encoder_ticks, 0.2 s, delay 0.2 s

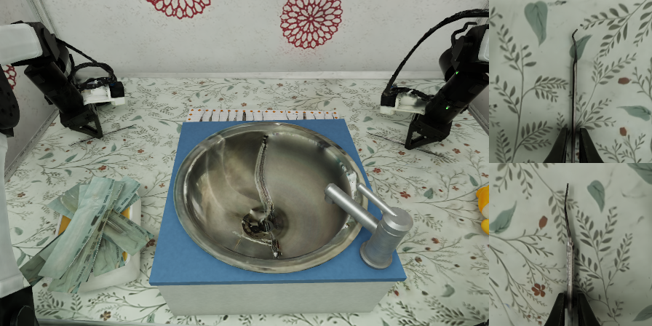R joints -10 133 105 -60 -14 -70, 457 -353 14, 11 20 -97, 86 -51 -1, 13. L joints 16 144 125 -68 13 76, 487 400 17, 10 -21 -97, -87 -48 1, 11. Camera -71 13 486, 70 3 -72, 3 -100 -2
1929,3561,3238,1364,1894,1254,13,2226,3691,3470,1270,2193,2907,11

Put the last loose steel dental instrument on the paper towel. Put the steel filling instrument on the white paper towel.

1928,3554,3268,1327,1897,1253,0,2225,3687,3501,1237,2187,2905,0
